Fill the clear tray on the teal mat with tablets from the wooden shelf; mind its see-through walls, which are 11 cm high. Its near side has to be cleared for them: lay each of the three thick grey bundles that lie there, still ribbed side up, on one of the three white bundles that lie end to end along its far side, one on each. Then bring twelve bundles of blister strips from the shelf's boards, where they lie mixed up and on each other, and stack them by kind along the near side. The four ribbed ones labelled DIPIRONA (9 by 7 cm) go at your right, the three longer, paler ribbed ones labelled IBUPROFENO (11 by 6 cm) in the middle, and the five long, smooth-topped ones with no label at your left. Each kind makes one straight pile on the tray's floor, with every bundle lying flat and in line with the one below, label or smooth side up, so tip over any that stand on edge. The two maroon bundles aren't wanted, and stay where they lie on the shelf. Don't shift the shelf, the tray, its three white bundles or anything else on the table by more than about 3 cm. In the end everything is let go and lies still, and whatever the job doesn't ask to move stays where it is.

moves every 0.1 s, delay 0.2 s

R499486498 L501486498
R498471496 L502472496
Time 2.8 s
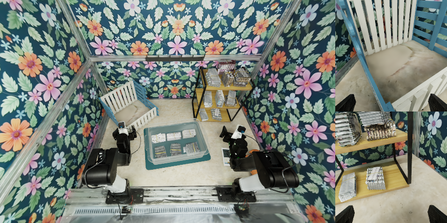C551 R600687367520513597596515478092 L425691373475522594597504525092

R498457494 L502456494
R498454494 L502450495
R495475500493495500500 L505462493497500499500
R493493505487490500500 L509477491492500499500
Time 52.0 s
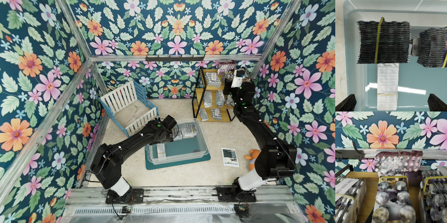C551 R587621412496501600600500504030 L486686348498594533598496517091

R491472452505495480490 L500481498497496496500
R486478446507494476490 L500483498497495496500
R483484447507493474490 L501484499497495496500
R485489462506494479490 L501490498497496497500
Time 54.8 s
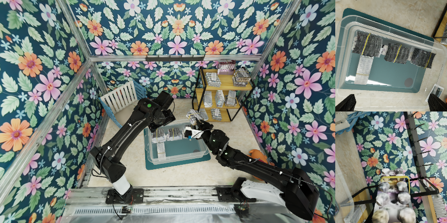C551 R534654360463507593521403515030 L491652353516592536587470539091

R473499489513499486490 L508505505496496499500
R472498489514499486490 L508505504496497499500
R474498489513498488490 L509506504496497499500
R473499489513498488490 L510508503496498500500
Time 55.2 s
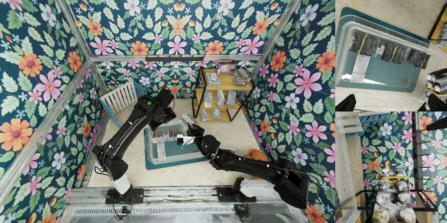C551 R523660356459506591502400508030 L492650354517592536585468542091

R475496490513498489490 L511510503496498500500
R475495490513498490490 L511512503496499501500
R483490493511499494490 L510512502496499501500
R485485495511499496490 L510514502496500501500
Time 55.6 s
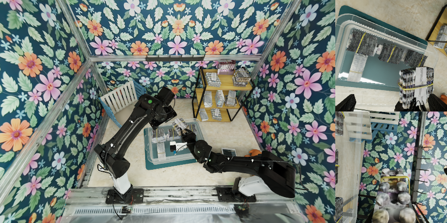C551 R514667352456507589485401500030 L493649355517592535583467545091

R486482496510499498490 L510516501497500501500
R485484495509499498490 L510517501
R485484495508499498490 L510519502
R486481497508499500490 L510517503
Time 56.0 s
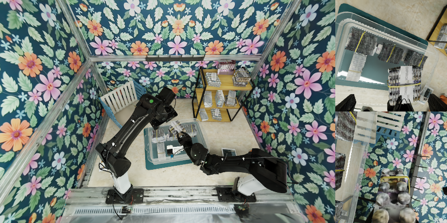C551 R510669351454506589476403494030 L494651355517593534583468546091

R487481498507499501490 L509515503
R488481498507499501490 L509514503
R488483497507499501490 L509514503
R488483497506499501490 L509512503
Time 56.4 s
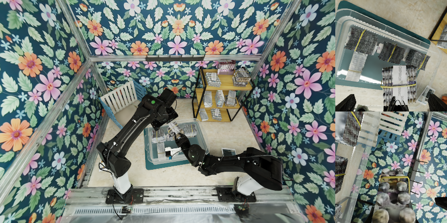C551 R508670350453505588472405491030 L495653355516593533583469546091

R490482498505499502490 L508511502
R493480498505500503490 L507510502
R494480499504500504490 L507509501
R495481499504500504490 L506508501
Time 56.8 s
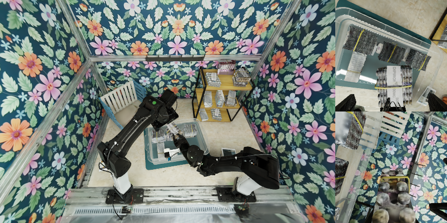C551 R506671349452505588469406489030 L495654356516593533583469546091

R495481499504500505490 L506508501
R495481499504500505490 L505507501
R495483499503500504490 L503504502
R497488500502500503490 L502503502
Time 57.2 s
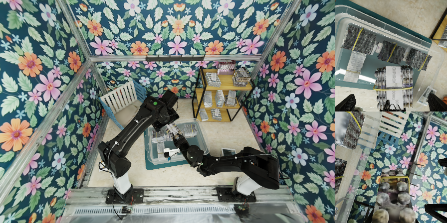C551 R505669349452503588470405487030 L497656355517593532583469546091

R499494500 L501503501
R501498500 L500503501
L500503501
L500503501
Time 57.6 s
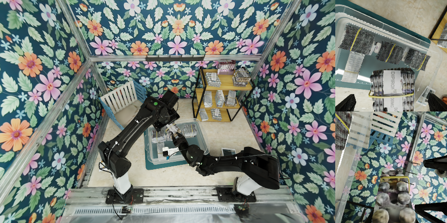C551 R504666349452500588472405485030 L497655356517593533583468546091

L500503500
hold
hold
hold
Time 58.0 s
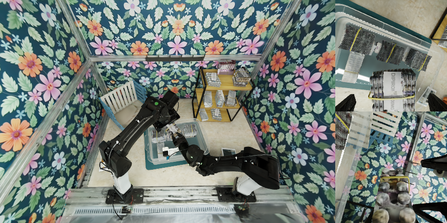C551 R504666349452500588472405485030 L497656356517593532583469546091

L504514501
L509528503
L509524503
L510513505503499498500
L510506507505499496500
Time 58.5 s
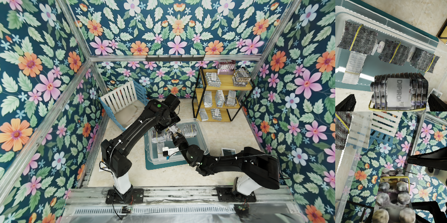C551 R504666349452500588472405485030 L498666355514595528584474547091

L506505505504499497500
L503500504503499498500
L502491504504499498460
L501490503504499498460
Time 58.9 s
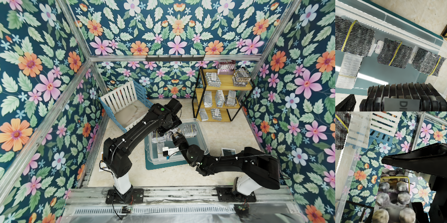C551 R505666349452500588473405485030 L501670356515594529584472547091

L499491501503500499479
R502501501 L498492501502499499483
R502501501 L498492501502499499483
L498492500502499499483
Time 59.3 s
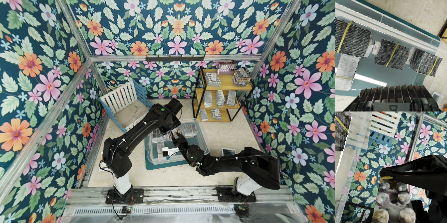C551 R504666349451500587473405485030 L501669357516594531584471546069

R501501500500501500521 L498492500
R501501500500501500521 L498492500
R501502500500501500516 L498493500
R500503500 L500495500
R499504500 L501498500
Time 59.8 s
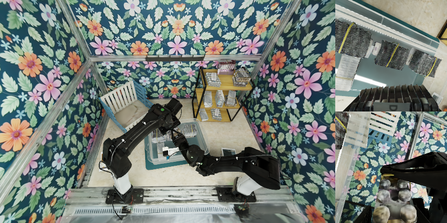C551 R505665349453499588473405485049 L501668357515593532583470547069

R499504500
R506504486 L498500505
R513505473 L494499511
R513504473 L495499510
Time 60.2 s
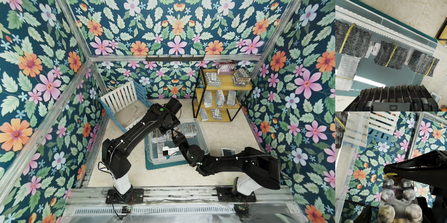C551 R505665349453499588474405485049 L501667357516593533583470547069

R519502480496502503500 L496502512
R524501488493506507500 L500508509498503501490
R531497494490508514500 L505513505498506502490
R534495499488509518500 L508516503497507503490
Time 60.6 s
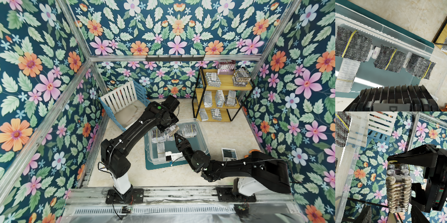C551 R511663341453498588478404486049 L498665359516592535582468548069

R536495507487508520539 L511521501497508504490
R536497511486507521539 L513524500497508505490
R537497516485506521521 L514526499497508505490
R534497518485505521500 L516527497497509505490
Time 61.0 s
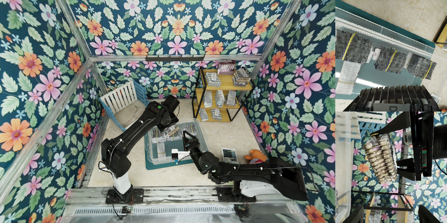C551 R522656342461495592500400495087 L499666360516593534584470544069

R521504512488502513500 L512526499497507505490
R517503513488500513500 L512528498497507506490
R517500515488499515500 L513529498497507506490
R514496513490499513500 L512528498498506506490
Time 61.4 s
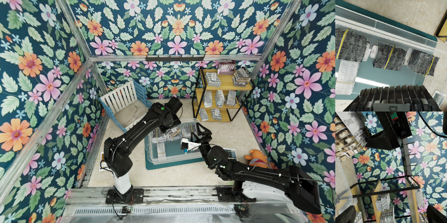C551 R533653347469497595520402503088 L502668358516593532587472540069

R516488515491499517500 L513530497498506506490
R515487516490498518500 L513530497498506507490
R513491515491498515500 L511528498498506506490
R514489515491499517500 L513530498498506507490
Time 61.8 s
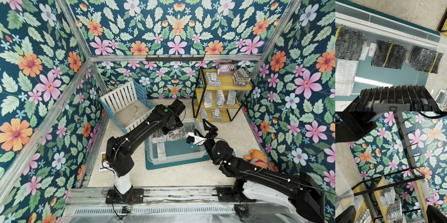C551 R542649352474499596536407509088 L505671357514594532590474536069

R514489517490498519500 L513531497498506507490
R511491514491498516500 L512529498498506507490
R514487516491499518500 L514531496498506507490
R514486517490498520500 L515532496498506508490
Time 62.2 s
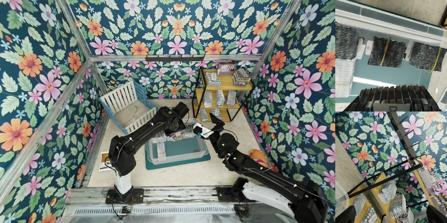C551 R550644359479501598553416512088 L509675355513594531592477532069

R510490515491498516500 L512529497498505507490
R512488517491499519500 L514531496498505507490
R511491520489498520500 L516530496499505507490
R515488526488499524500 L521532495499506508490
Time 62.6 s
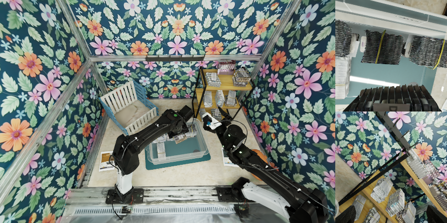C551 R556638363481501598567427514088 L512679354510595530594481528069

R517486527488500526500 L525534494499506509490
R511487526488499527500 L527532495499506509490
R509490526487500527500 L526529496500505508490
R506492527487500528500 L525529496500504508490
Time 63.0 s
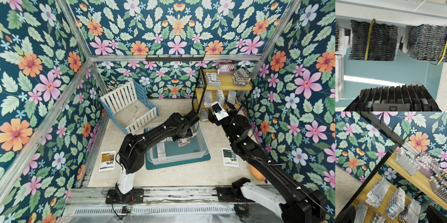C551 R565631372485504599583446515088 L520685351506596529597487522069

R506493527487501528500 L524531495500502509490
R504495528487502528500 L523534495500502510490
R503496529487504528500 L521536494500501511490
R501499528488504525500 L515537494499501510490
